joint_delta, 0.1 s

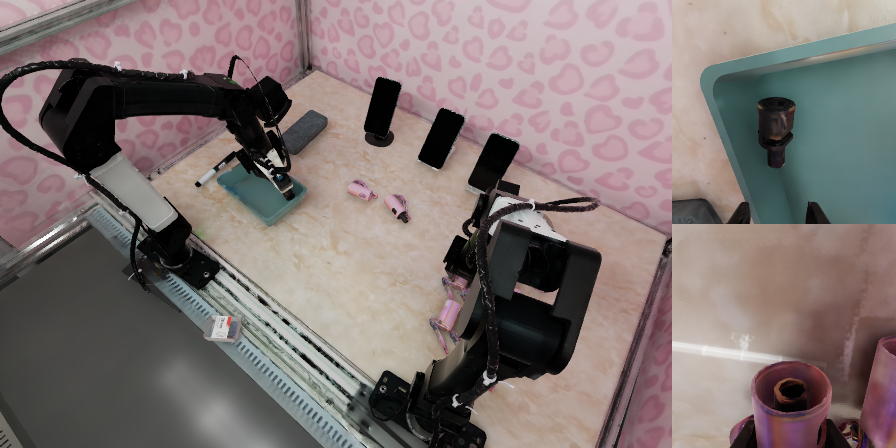R joints 9 93 57 -52 -3 8, 274 -256 37, 3 5 -100, 2 -100 -5, 31. L joints -14 81 54 -50 3 101, 273 233 81, 21 -9 -97, -89 40 -23, 28. Camera -169 -224 733, 49 31 -81, 53 -84 0

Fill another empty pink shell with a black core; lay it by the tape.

R500533502519526510469 L500500500501500500501
